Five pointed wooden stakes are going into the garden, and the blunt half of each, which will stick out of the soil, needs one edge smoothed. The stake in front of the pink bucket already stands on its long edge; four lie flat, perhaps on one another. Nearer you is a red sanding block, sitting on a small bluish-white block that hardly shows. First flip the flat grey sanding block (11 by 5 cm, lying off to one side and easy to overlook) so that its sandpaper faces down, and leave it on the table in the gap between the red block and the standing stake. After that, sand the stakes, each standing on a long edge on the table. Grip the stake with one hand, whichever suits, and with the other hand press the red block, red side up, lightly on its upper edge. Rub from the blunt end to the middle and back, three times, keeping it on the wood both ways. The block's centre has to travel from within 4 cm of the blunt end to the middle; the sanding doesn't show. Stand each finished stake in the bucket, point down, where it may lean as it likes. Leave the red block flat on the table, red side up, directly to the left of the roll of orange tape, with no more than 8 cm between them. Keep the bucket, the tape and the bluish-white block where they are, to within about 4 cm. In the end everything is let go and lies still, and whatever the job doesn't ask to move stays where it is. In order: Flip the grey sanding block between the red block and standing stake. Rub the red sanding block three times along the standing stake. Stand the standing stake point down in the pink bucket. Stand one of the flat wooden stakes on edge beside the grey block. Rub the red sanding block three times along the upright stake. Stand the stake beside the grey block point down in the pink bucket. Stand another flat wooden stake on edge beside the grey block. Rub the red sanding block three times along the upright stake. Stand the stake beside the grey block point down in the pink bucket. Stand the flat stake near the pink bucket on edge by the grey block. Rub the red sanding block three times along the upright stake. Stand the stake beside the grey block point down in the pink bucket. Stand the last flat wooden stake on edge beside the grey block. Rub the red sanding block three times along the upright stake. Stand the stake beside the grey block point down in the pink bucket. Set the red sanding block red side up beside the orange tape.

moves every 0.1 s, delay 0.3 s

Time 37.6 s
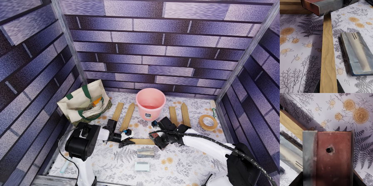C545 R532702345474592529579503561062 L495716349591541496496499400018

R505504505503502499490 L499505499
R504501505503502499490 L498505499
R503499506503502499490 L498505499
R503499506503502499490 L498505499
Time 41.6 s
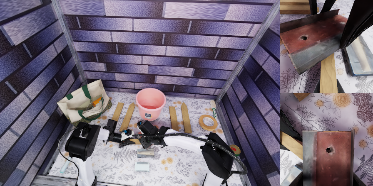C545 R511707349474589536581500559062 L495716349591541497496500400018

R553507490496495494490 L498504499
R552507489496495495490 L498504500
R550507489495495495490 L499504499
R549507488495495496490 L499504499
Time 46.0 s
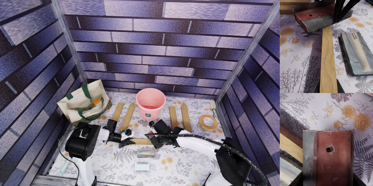C545 R526708349476590536583499556062 L495716349591541496496500400018

R456505490496497500490 L498504500
R484505490496496498490 L499504499
R513506490496496497490 L499504500
R527506491496497496490 L499504499
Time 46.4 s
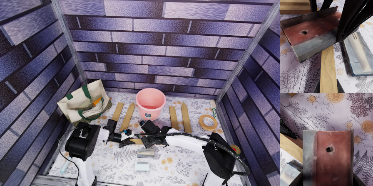C545 R512708349476590536582499557062 L495716349591541496496500400018

R540507489496496495490 L498504500
R548507491496497493490 L498504500
R554507490496497494490 L498504499
R554507491496496494490 L499504499
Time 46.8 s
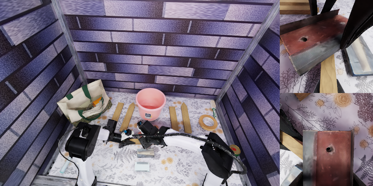C545 R511707349474590536581500559062 L495716349591541496496500400018

R553507490496495495490 L499504499
R550506490496495495490 L499504499
R549506489496495495490 L498504500
R548506488495494495490 L498504500
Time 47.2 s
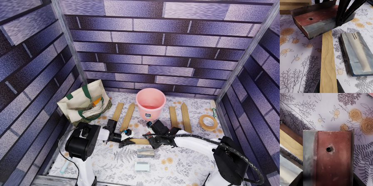C545 R526708348475590535581499558062 L495716349591541496496500400018

R546506488495495496490 L498504500
R544506487495496497490 L499504499
R530504483494497497490 L499504499
R516503480492497497490 L499504499
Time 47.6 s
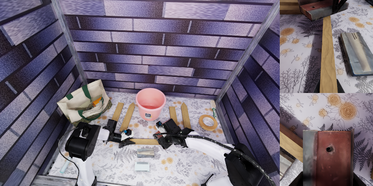C545 R541708348476590535582499558062 L495716349591541496496500400018

R504480485495496498490 L498504500
R499457492498496499490 L498504500
R498459494499496500490 L499504500
R496469498501496501490 L499504499
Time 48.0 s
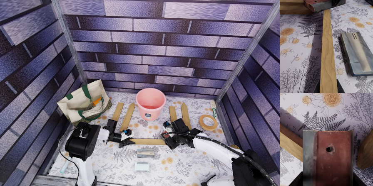C545 R550707347477591534583500556062 L495716349591541496496500400018

R499489493498497500490 L499504499
R500497492497497499490 L498504500
R498495495499497500490 L498504500
R497494497500497500490 L498504500
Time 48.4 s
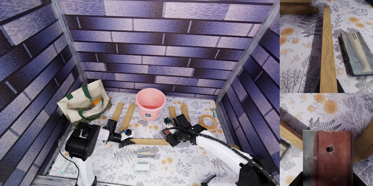C545 R550698347477591534583500556062 L495716349591541496496500400018

R496493498500497501490 L499504499
R495493500 L499504499
R496495500 L499504499
R497497499 L498504500
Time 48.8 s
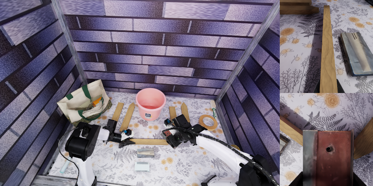C545 R551698346478592532582500557062 L495716349591541496496500400018

R498499499 L498504500
L498504500
L499504499
L499504499
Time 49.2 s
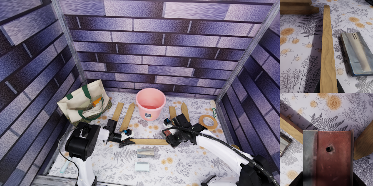C545 R550697346477592531581500558062 L495716349591541496496500400018

L499504499
R500500495500499500490 L498503500
R499501490500497500490 L498502499
R498503477500494499490 L498501499499500501509
R498508465498491499490 L499499499
R498514455497489498490 L499497498498500501522
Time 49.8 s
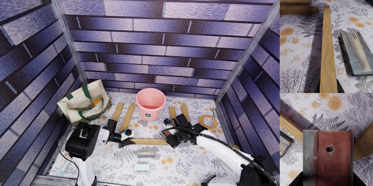C545 R549696345476592532581500559062 L495716349591541496496500400018

R498515453498488498490 L499495498498500501522
R499515459498489498490 L500492499499500500512
R498519462499489498490 L501486501501501498518
R497524463499489499490 L502481502502501498517
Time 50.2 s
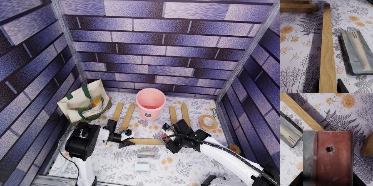C545 R546696336471591531574500567062 L494717349590543496497498400032

R497525468499490499490 L502479503503500498509
R496528473500491500490 L506475505504500501500
R492531478502491501490 L509472507504499503500
R494527485501494501490 L508474508504500502500
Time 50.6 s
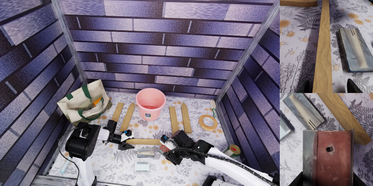C545 R544700322467591526562500578062 L493719347589545495498493400055

R497528491501496501490 L514475509504499506500
R497529496502498501490 L517477509503498511500
R500533495500498500490 L526477508503499516500
R502531495 L531477509504499520500
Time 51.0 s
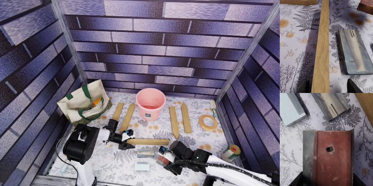C545 R542708314464591522552500585062 L494717347586550495499493400055

R502522499499501499490 L532480509504498522506
R502516500 L532483507503497523506
R502512499499501499490 L531484506502497524505
R504512498 L531487506501496524500
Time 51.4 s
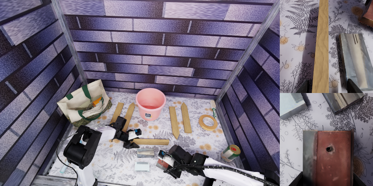C545 R543716312464591520550500586062 L503715346575566494498493400056

R504511498499501497490 L530494504500496525500
R505510497498501497490 L528499501499496526500
R505509497498501497490 L527501500499497526500
R505508498 L528501501500497525500
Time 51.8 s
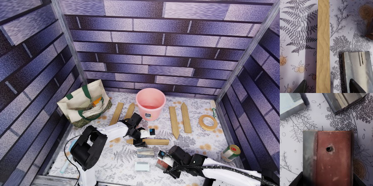C545 R542718312464591521550500586062 L515713347556582496497497400062

R506508498499501498490 L527502501500498523500
R506508498499501497490 L527502500500498522500
R507504497498501497514 L524500500500498518500
R506499498498501497500 L522498499500498515500
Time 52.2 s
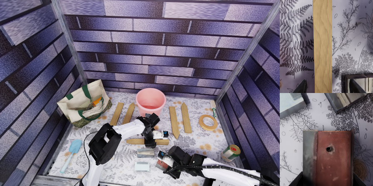C545 R542718312464591520550500587062 L527716347533594496497497400062

R507491497498501497524 L518494500500498509500
R507482497498501497513 L517492502501499504500
R504481499499501498507 L509490501
R502480500 L505488500
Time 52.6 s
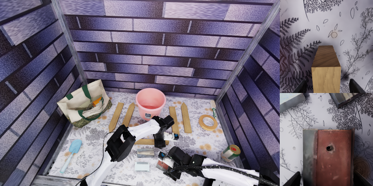C545 R544720311466592519550501587077 L537720347515599498496499400062

R504484499 L504487499
R504484500500501498500 L506487500500499497500
R502485501 L507487501500499496500
R502487501 L507488501500499496500
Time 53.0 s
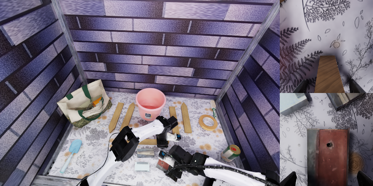C545 R544715310467593518550501587087 L539721347510599498496499400062

R500488501500501500500 L505491499
R499487502501501501500 L504494498
R498486503 L503495498
R498486503502501502500 L503495499
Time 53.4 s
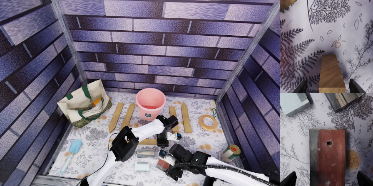C545 R544712310467593518550501587087 L539720348511599499497499400062

R499489503 L503495500
R500492502 L502495500
R501494502 L501496501
R501494502 L500497500
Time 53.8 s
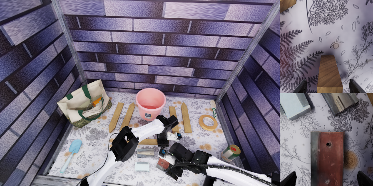C545 R543709311466592519550501587087 L540719347512599498498498400062

R501494502 L500497500
R501494502 L500497501
R500494502 L500497500
R500496501 L500497500
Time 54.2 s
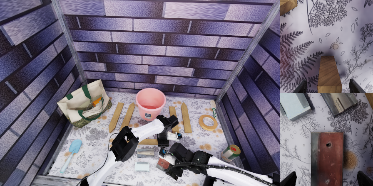C545 R543709311465592519550501587087 L540719347513599498497498400062

L500497500
L500498501
hold
hold
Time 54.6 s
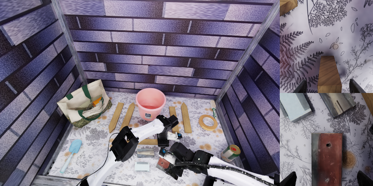C545 R543707311465592520550501586087 L540719347513599498497498400062

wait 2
R500500500 L500501500
R501499500500500499500
R502498499 L500500500501500500460
R502498498 L500500500501500500460
R503497496499501499500 L500496500501499499460
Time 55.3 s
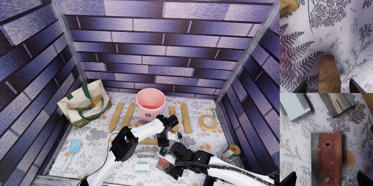C545 R543707311465592520551501586087 L540718348513599498497498400062

R504496495 L500491500501499499477
R503494495 L498480500503497496483
R504494494 L497469499504495494483
R503495495 L495457500505493491483
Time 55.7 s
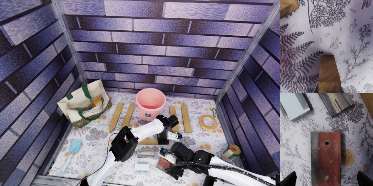C545 R544706311466592520551500586087 L540718347514599498497499400018

R503496495 L497450504506492489490
R502498496 L497456506506492490490
R502498498499501499500 L496460508505492490490
R502498500 L493464511505491489490
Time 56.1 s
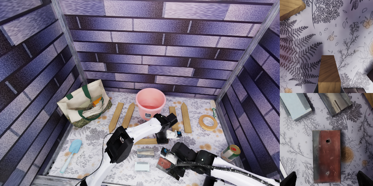C545 R544704310466592520552501585087 L539709346519598502501502400018

R502497502499502500500 L491464514505490489490
R502497505499503500500 L490460519506489487490
R503498508499504500500 L492456522508489486490
R503499510499504499500 L492457523508490485490
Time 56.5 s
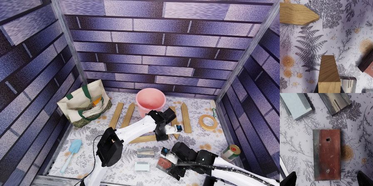C545 R545703310466592520553501585087 L537695347529595509508507401018

R504501512499505499496 L492458524508490485490
R504501514499506499500 L493459525507490485490
R504502515499506499500 L493459525507489485490
R502500517499506500500 L493458525508489485490
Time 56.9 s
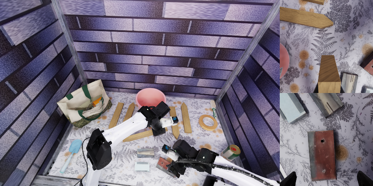C545 R546701313467592522557501582086 L534681352540590519519512403018

R501500517499506500500 L493456525508489484490
R501500518499505500500 L492455526509490484490
R500500517499505500500 L492455527509490483490
R501501518499505501500 L492455527509490483490
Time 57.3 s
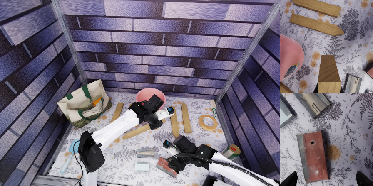C545 R548702317471593524565501576084 L530668357549583529530515406018

R500500517499505501500 L493454527509490483490
R501501517499505501500 L493452526509490483490
R500500517499505501500 L494450527510489483490
R500501518499506501500 L493445528511489482490
